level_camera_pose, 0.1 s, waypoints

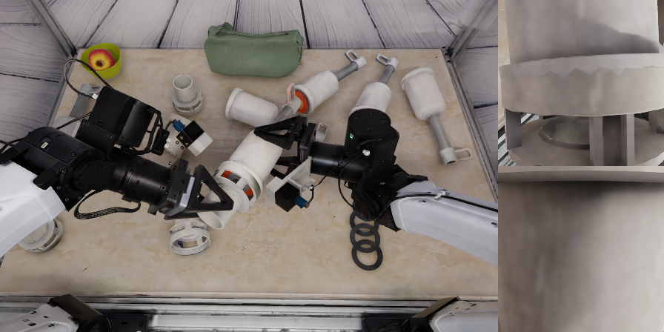R 20 500 301, -93 18 32, -9 -96 28, 70. L -58 468 176, 83 53 -15, 52 -84 -14, 51. Camera 695, -1 88 47, 100 1 0
R505625325407518532491404528070 L486617294583553485552416486051

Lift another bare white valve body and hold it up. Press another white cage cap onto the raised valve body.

R506625325407518532491404527054 L486617297584553488552415486034
